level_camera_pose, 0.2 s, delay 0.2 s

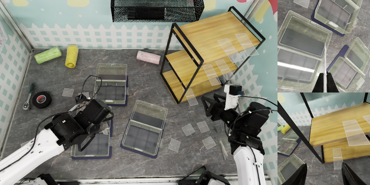R 317 654 332, -38 34 86, 92 25 31, 60. L -126 699 243, 11 89 45, 88 -30 38, 6. Camera 863, 4 88 47, 100 -4 0
R579663333462534586592525531060 L469675311511589545588470538006

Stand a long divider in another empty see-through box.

R590664338472541587596511526061 L456680301503595532591484539000
